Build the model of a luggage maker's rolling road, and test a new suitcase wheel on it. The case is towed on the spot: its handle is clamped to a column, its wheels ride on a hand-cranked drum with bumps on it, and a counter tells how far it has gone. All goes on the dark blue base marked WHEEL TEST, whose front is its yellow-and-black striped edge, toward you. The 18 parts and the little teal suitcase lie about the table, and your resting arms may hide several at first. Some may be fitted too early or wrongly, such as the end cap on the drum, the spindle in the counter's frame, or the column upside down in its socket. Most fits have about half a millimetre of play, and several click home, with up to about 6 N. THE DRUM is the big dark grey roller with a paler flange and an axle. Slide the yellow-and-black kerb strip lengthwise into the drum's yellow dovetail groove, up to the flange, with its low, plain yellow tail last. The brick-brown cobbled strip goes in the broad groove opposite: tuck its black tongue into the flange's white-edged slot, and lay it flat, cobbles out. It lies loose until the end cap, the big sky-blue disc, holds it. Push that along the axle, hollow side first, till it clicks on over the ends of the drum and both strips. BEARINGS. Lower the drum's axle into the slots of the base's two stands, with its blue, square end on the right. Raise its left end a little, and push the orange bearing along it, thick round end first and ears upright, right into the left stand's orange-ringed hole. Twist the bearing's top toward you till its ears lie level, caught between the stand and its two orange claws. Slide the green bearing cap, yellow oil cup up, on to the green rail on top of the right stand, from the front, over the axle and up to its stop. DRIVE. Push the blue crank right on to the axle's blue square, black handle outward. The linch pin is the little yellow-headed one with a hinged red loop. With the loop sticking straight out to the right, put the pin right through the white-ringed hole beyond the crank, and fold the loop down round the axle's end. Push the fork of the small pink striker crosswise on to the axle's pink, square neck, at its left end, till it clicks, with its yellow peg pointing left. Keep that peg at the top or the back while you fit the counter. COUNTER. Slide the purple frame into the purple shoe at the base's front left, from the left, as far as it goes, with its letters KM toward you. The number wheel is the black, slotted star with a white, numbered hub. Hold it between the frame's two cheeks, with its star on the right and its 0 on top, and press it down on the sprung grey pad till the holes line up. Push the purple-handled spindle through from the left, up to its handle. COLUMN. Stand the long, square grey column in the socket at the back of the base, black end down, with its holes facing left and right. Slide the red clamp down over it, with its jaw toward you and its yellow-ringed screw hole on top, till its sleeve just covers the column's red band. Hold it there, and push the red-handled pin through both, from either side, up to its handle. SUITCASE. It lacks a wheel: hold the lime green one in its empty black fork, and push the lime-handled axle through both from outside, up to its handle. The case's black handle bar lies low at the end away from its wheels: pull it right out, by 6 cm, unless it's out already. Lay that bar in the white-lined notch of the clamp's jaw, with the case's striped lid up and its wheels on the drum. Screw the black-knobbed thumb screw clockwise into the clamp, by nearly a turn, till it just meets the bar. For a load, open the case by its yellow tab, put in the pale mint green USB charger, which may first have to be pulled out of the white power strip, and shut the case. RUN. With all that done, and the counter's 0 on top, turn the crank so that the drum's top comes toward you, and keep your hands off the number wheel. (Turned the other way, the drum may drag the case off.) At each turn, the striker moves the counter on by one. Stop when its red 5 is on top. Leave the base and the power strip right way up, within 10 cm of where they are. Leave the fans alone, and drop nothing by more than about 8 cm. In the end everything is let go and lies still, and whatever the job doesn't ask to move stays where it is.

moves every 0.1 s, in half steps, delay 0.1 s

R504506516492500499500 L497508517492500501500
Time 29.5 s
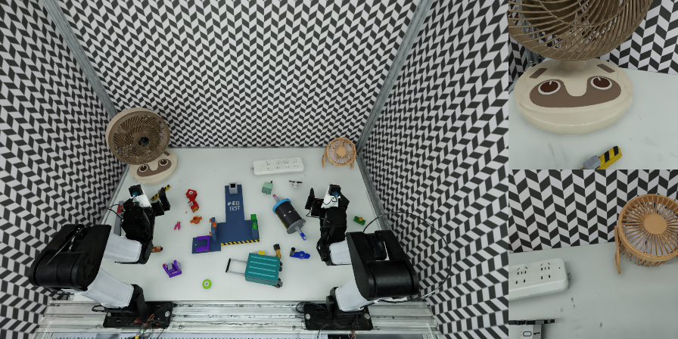C551 R566684371510512599599503489093 L402685369476513596597497524093

R509514531483502497500 L495514531482500501500
R516522548471502496500 L491524548470502501500
R519528556461502496500 L490536552460504500500
R522542547451502496500 L484544543450504502500
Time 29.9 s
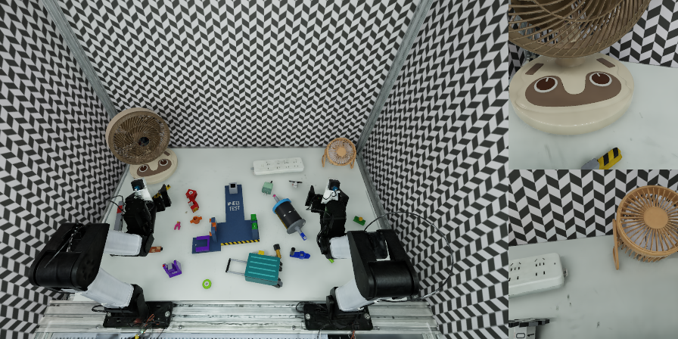C551 R567685376511519597599502488093 L401686375476520595597499525093

R522554535443500495500 L487550532443504501500
R523556519439500495500 L488550516439506499500
R525554506435500496500 L489546506439506497500
R525546492435500498500 L488538490439506495500
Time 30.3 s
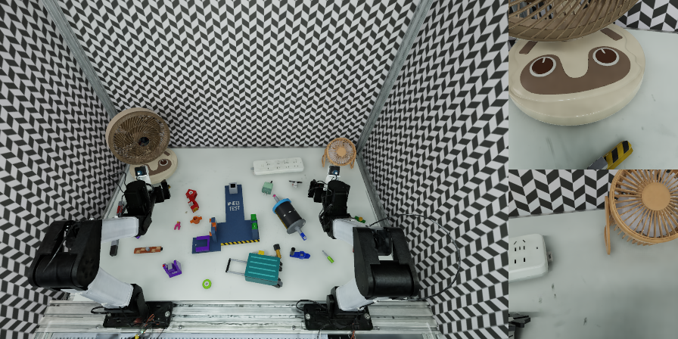C551 R571687384513540591599498487093 L399689382477541588597505524093

R523540480435500500500 L489530479438506493500
R523534464434500502500 L490520463438506491500
R521528452434498504500 L493512453438506489500
R519516438434498506500 L494502436438506489500
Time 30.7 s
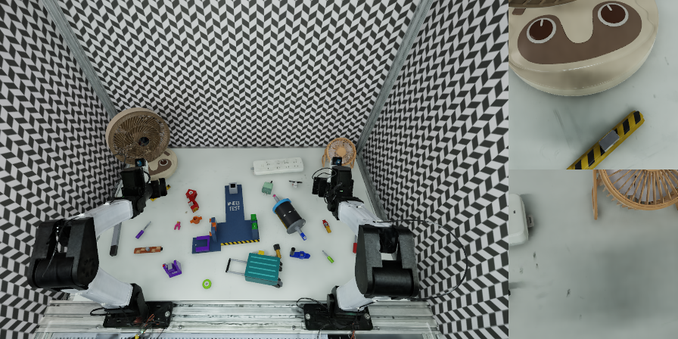C551 R575689384514562577599495486093 L396691382479564574597508521093

R517508429434498506500 L497492426439504487500
R513498415434498508500 L500484411439504487500
R509490403435500510500 L503474402439504485500
R505482390433500512500 L507462390441504483500
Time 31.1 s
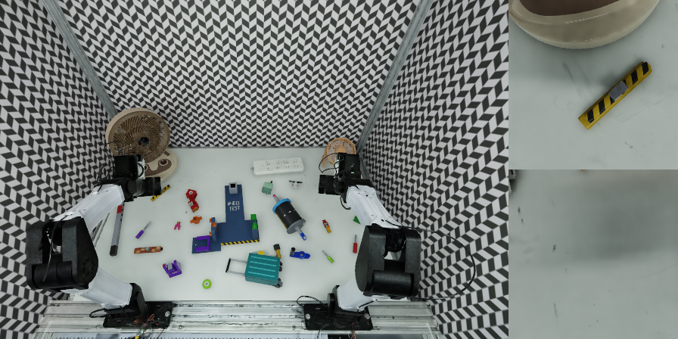C551 R578685377512580558599494487093 L395688376483582555598508518093

R502474380433500512500 L508452379441502483500
R496464369433500514500 L514446366440502481500
R492458360434500516500 L516440358440502481500
R489460364438500516500 L519440361446502480500
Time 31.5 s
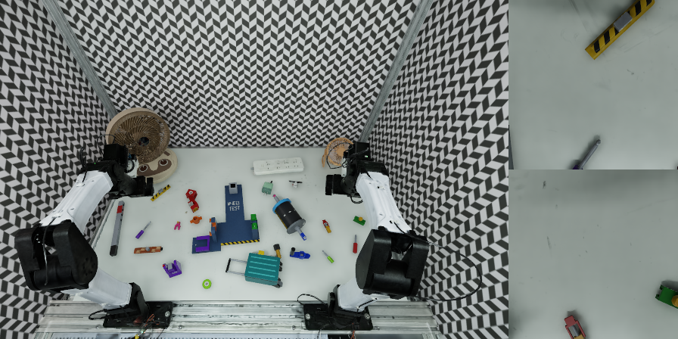C551 R579678365509593536599496487093 L395680363489594533599506516093

R486462371444500517500 L520444369451500481500
R485480403457498513500 L519464400463500485500
R488494433469498509500 L516478431476502490500
R492500459481498505500 L511490456485502492500
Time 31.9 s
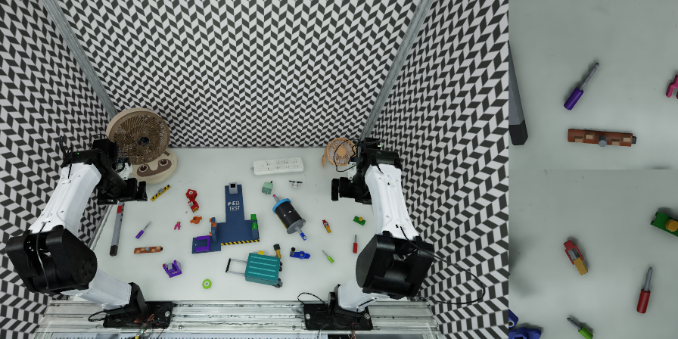C551 R578671351503599517599499486093 L396673350495599514599502515093

R494500475486498504500 L508488470491500495500
R496498484490498504500 L505488479
R496496488492498503500 L504486485
R499496492 L502488490
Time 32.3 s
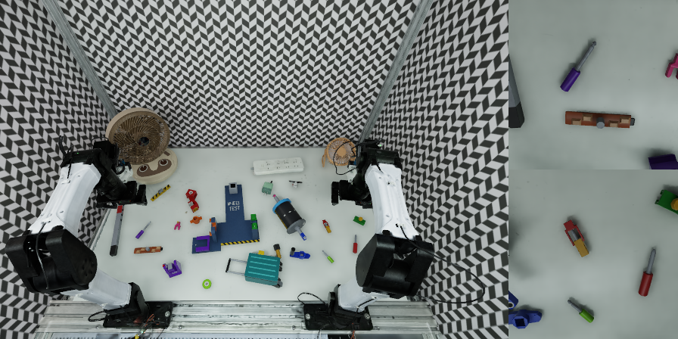C551 R578672348502599511599499486093 L397673347497599510599502515093

R499498494 L501490492
R499498496 L501494496
R500500498
hold
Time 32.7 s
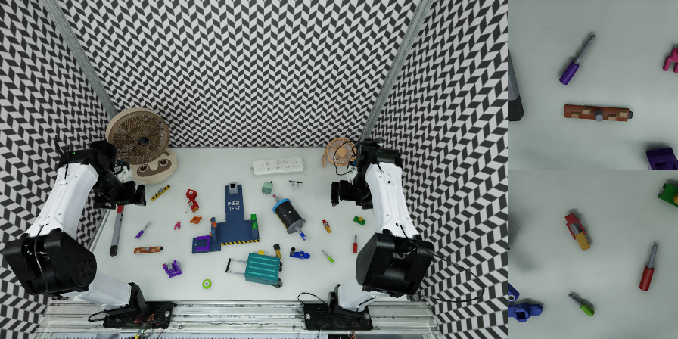C551 R577671347501600509599500487093 L397671345498600510599501515093

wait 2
R483510511499492494500
R465520522496484488500
R446534531493476483500
R435542536492472477500
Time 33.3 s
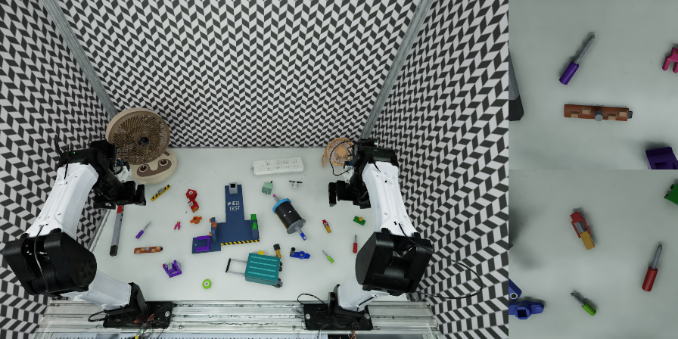C551 R574673348502600507600499493093 L397671345498600510599501515093

R454534531497480478500
R456532527499482478500
R451532526500480476500
R453532524500482476500
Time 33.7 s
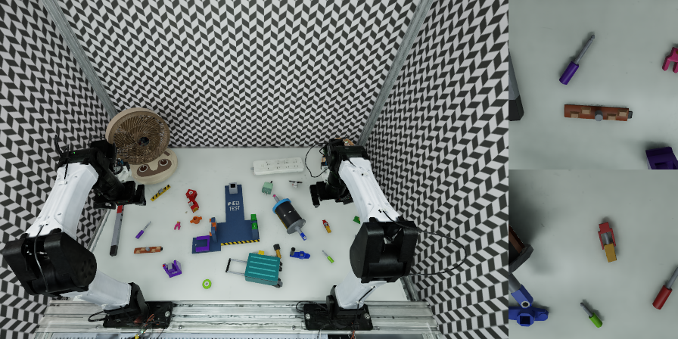C551 R564678352509600504599491509093 L397671345498600510599501515093

R443536521500480476500
R444536519504480475500
R450532516504482475500
R443536513506480475500
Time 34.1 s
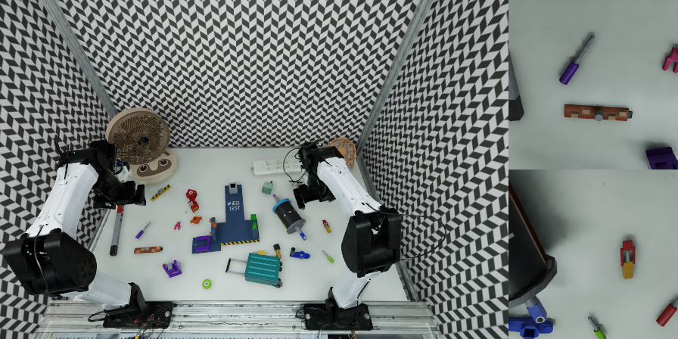C551 R553683355517598506596482523093 L397671345498600510599501515093

R443542509506480475500
R446540506506482475500
R446542502506482477500
R454540501509486478500
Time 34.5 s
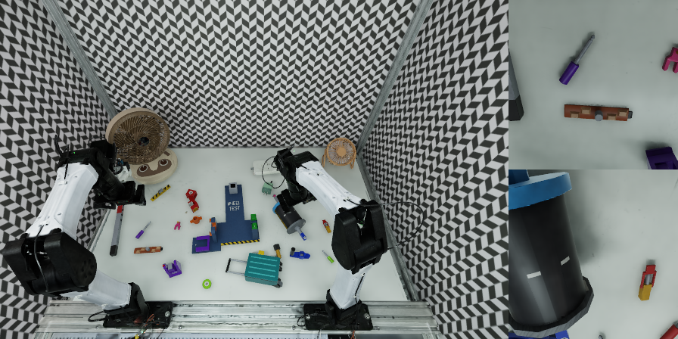C551 R542688356525596510589473536093 L397671345498600510599501515093

R460538500509486480500
R465534499509488480500
R480524501508494485500
R488524500506496487500
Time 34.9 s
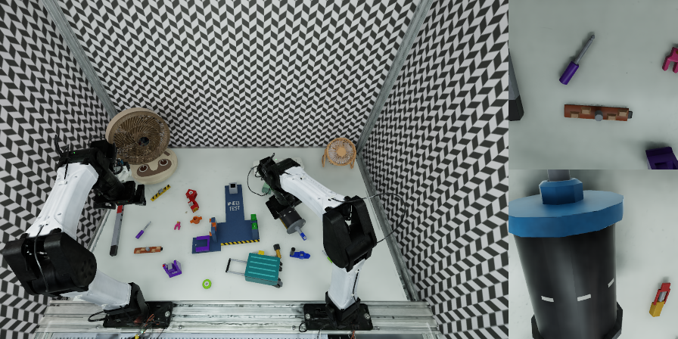C551 R533692356530594515584467544093 L397671345498600510599501515093

R496526499506498489500
R495528497506498489500
R495530495504498489500
R493526497504498489500
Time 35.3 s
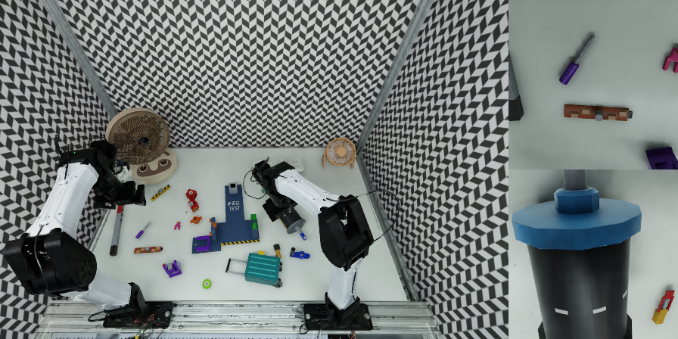C551 R532695356531593517582464545093 L397671345498600509599501515093

R493526497504498489500
R493526497504498489500
R497522494505498491500
R501518496505500491500
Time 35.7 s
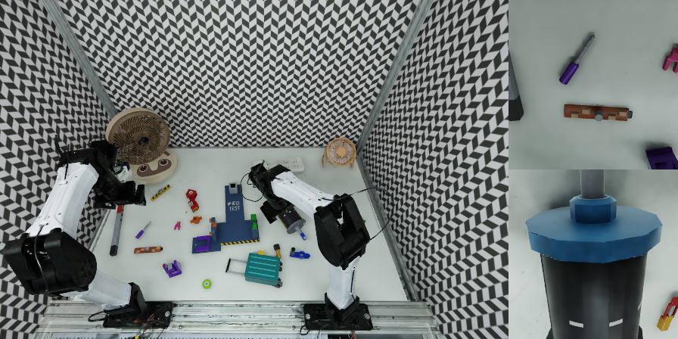C551 R530697356532593518580463547093 L397671345498600509599501515093

R505514495503502491500
R504510497505502491500
R504510497503502491500
R504510497503500493500
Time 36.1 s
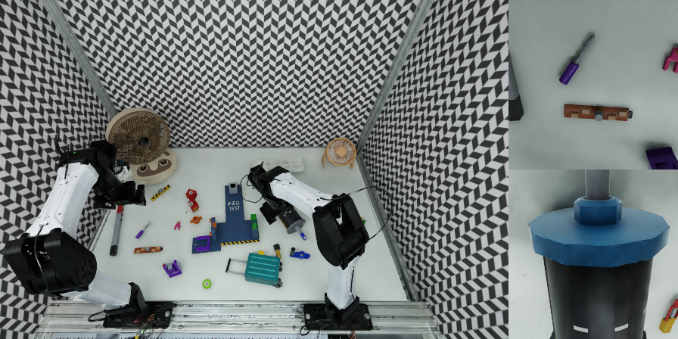C551 R529698356533593518580462546093 L397671345498600509599501515093

R505508495503500493500
R506506497
hold
hold
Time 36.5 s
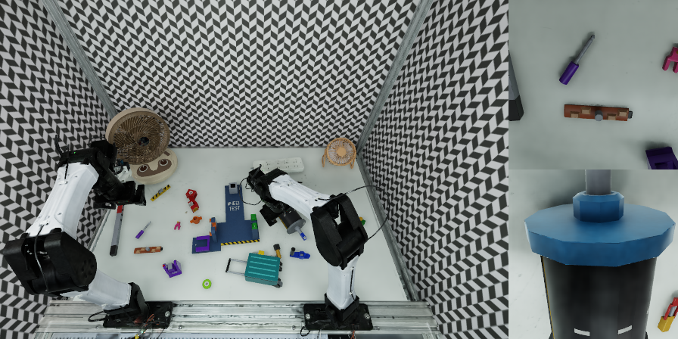C551 R530699356536591519579459546093 L397671345498600509599501515093

hold
hold
hold
R507516503
R515532508500502498500
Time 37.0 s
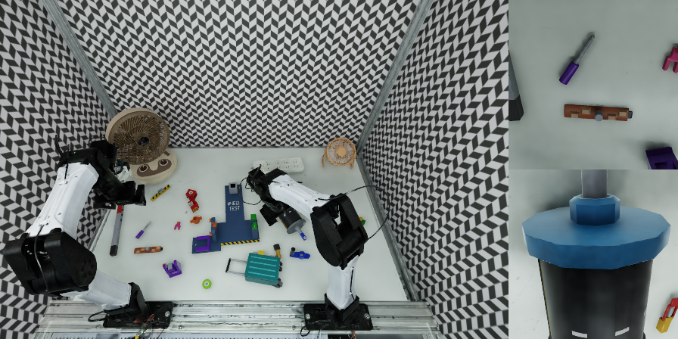C551 R530699356536591520579459546093 L397671345498600509599501515093

R515528508
R514530514
R517530518
R519532515500502500500
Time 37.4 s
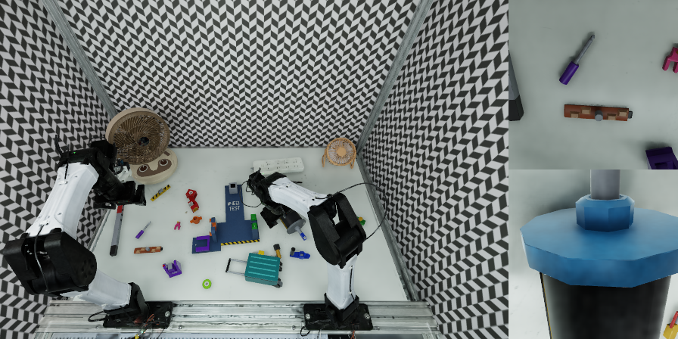C551 R531704356537591520579458545093 L397671345498600509599501515093

R516530514
R512524512
R512520512
R512518510
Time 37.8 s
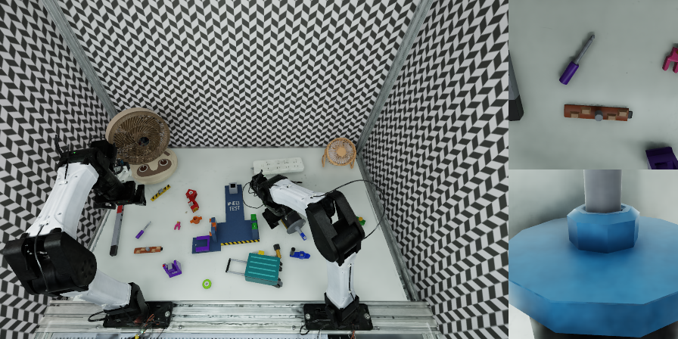C551 R533708357537591520579458544093 L397671345498600509599501515093

R514520510
R513522508
R511518506
R509512507
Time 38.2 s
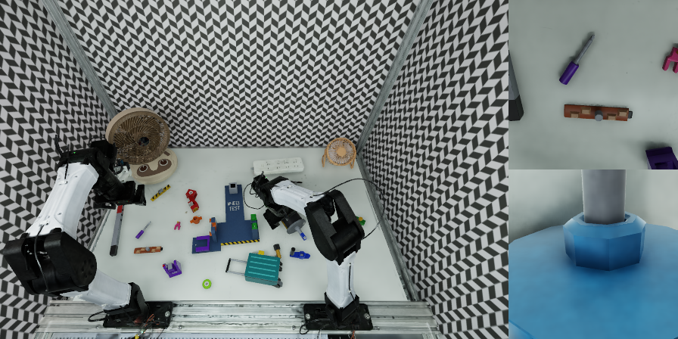C551 R534711358537591520580458544093 L397671345498600509599501515093

R507506507
R509504505
R509504505
R509504503
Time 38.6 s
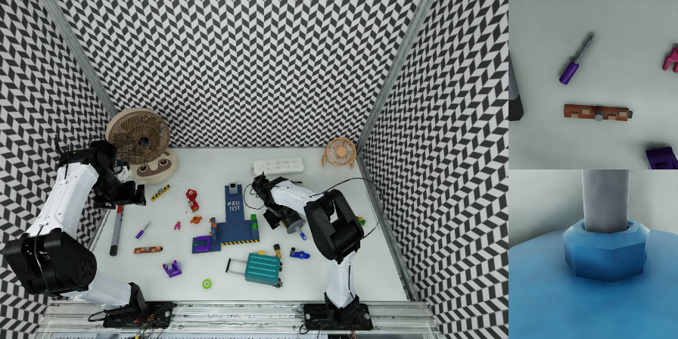C551 R534711358537591520579458544093 L397671345498600509599501515093

R504502501
hold
hold
hold
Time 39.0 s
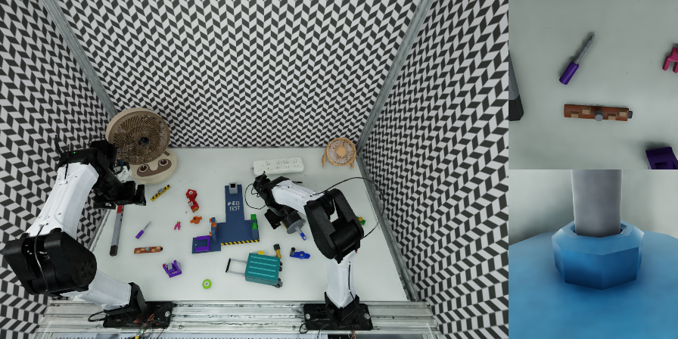C551 R535712359537591519579458545093 L397671345498600509599501515093

R500500500500500500464
R500500500500500500464
R500500500500502500482
R500500498500500500486
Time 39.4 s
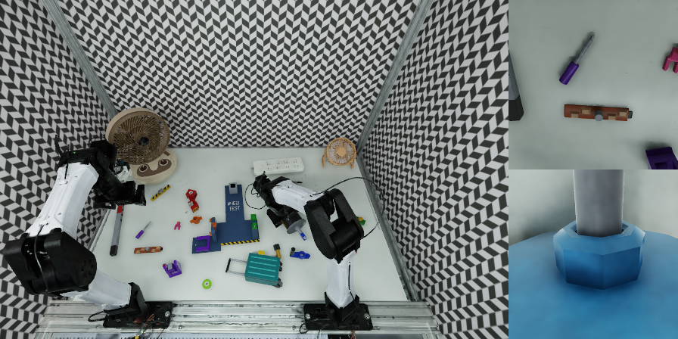C551 R535712359537591519579458545072 L397671345498600509599501515093

R500500500500500500486
R500500498500500500486
R498478500 L514508512509498493460
R496456501500498502490 L528514524516496485460
R474436502497488507490 L544520536525494476470
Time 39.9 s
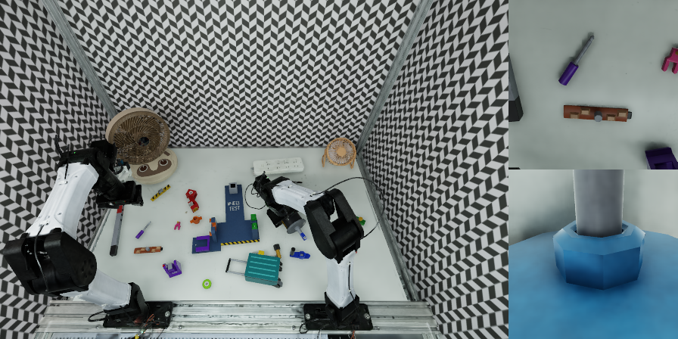C551 R535712358537591519579458545072 L398672346499599510599500516064

R451418508496478511490 L553520540530494471489
R445422509496476515490 L549508539531494475494
R436422502495470517490 L553500542534496472500
R430426491491464518490 L558498546537496468500
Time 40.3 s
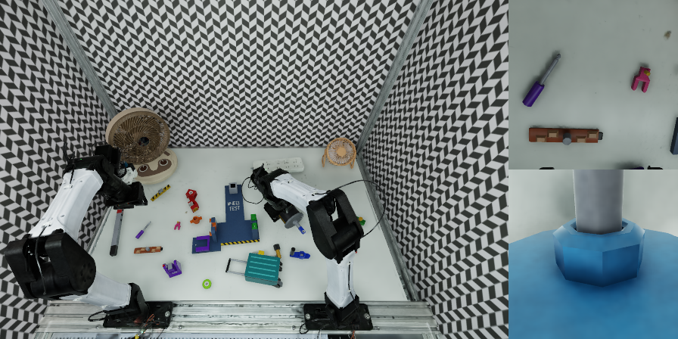C551 R531704361533592520577461551072 L403676350509598519598487518043

R438432489490468516490 L553498538532496471500
R431424488493464517490 L557492540534498468500
R429422483491460520490 L561488543535498466500
R441434483492466515490 L554488534532500471500
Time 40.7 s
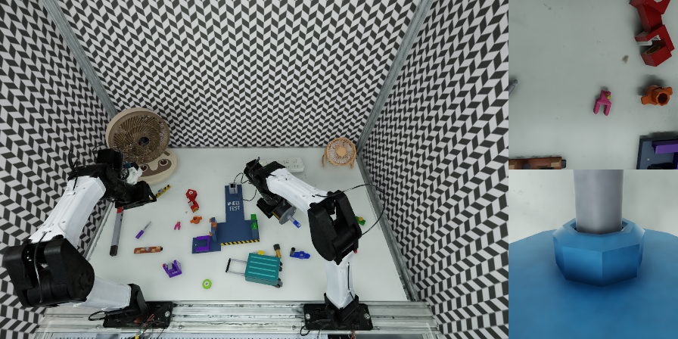C551 R522697361525595520570468564072 L410678354521593531594473518043

R436434478493462519490 L560484531533502466500
R433434472493458519490 L564480533537504462500
R422432468494452523490 L575478527540506455500
R414428467496448525490 L579472526541510453500
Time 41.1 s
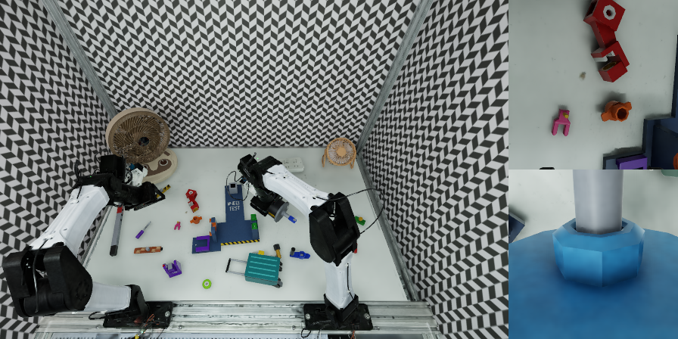C551 R514690359516597519559475577072 L417679356534585541589457514043

R416432465496448527490 L582464520541514451500
R417434462496446527490 L581456516543516451500
R419438462498446529490 L580452506541520451500
R417440460499446531490 L578450496541522451500
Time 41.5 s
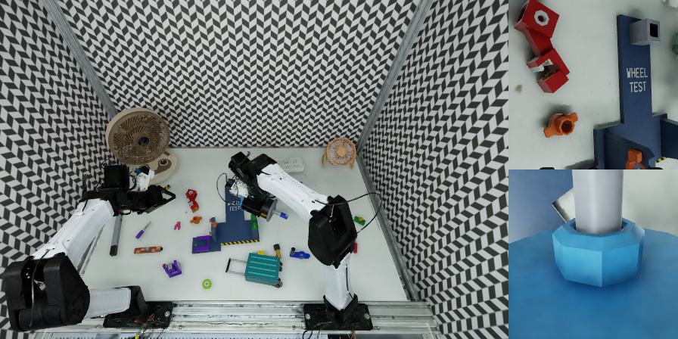C551 R504686355504598517541482590072 L427679357553569549578437505043

R417442458501446530490 L577448486539526451500
R413438459501446532490 L575448474539528451500
R413438459503446534490 L573446462537532454500
R411440461504446536490 L570444453538536456500
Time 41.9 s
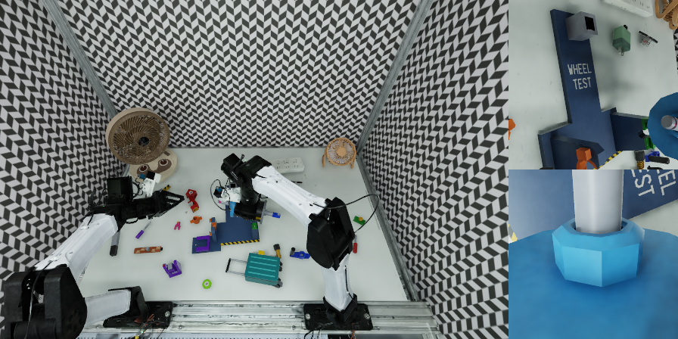C551 R495684350494599513519489597072 L437677354570549551562422490043

R431446472505460532490 L551448466531528467500
R438446479505466530490 L543454463528528471500
R445446484506472527490 L538460460527526476500
R445446484506474527490 L537468454525526476500
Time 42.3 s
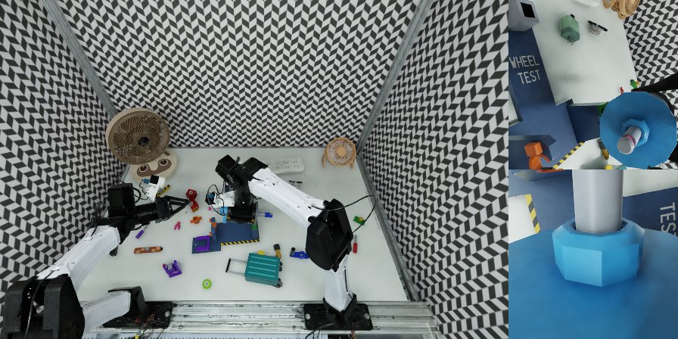C551 R488683346486599509503491600072 L444673349582533547547415477043

R449450484506478525490 L532470457523524480500
R455454487504484524490 L527470463522522482500
R462454490505488521490 L521472468520520487500
R465454493505490521490 L519476469517518489500
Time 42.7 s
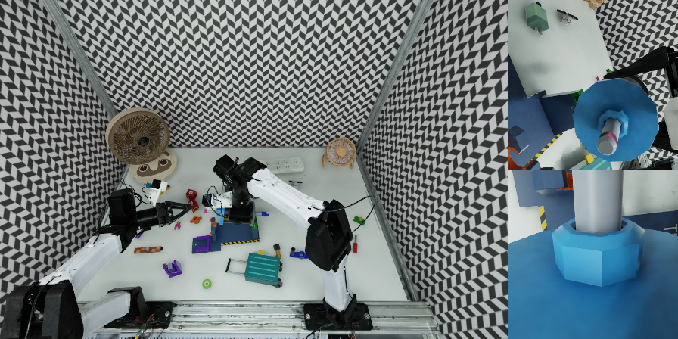C551 R486682345482598508496491600072 L447672344588523542538413469043

R467456493505492519490 L517480469517518489500
R467456493505492519490 L517482467515516490500
R469456493505494519490 L517486467515516490500
R473462494505494517490 L516484471515514492500
